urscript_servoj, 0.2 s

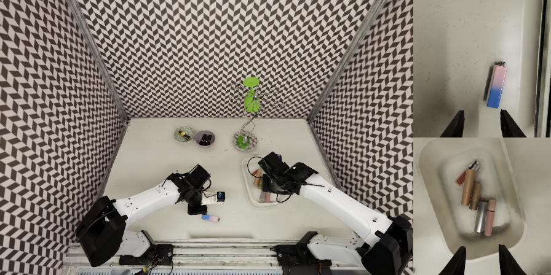R joints 36 72 58 -61 16 43, 229 -191 136, 36 -7 -93, -16 -99 1, 40. L joints -45 78 47 -43 15 41, 161 81 71, -1 -37 -93, -100 -3 2, 39. Camera -115 70 877, 63 0 -78, 0 -100 0
servoj([0.6316, 1.2509, 1.0139, -1.0671, 0.2713, 0.7483]) # right
rq_move(147) # right
servoj([-0.7910, 1.3646, 0.8271, -0.7546, 0.2689, 0.7160]) # left
rq_move(148) # left

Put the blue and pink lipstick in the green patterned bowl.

servoj([0.6323, 1.2508, 1.0139, -1.0678, 0.2729, 0.7496]) # right
servoj([-0.8275, 1.3530, 0.8180, -0.7721, 0.2849, 0.7759]) # left
rq_move(147) # left
